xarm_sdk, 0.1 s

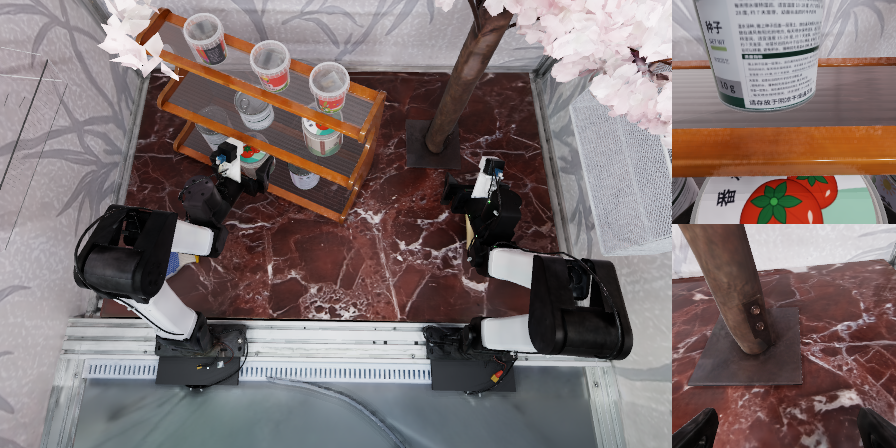R 379 -314 72, 91 3 -41, -1 -100 -8, 93. L 421 200 110, 91 -40 -14, -41 -91 -1, 84. Camera 20 -3 855, 29 1 -96, 1 -100 0
right.set_servo_cartesian([378.8, -313.6, 72.0, -168.8, -65.0, -10.7])
right.set_gripper_position(850)
left.set_servo_cartesian([421.3, 199.9, 109.5, -176.8, -82.1, -27.2])
left.set_gripper_position(766)

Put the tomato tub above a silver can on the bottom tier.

left.set_servo_cartesian([430.2, 194.0, 84.7, -184.1, -77.8, -19.5])
left.set_gripper_position(392)
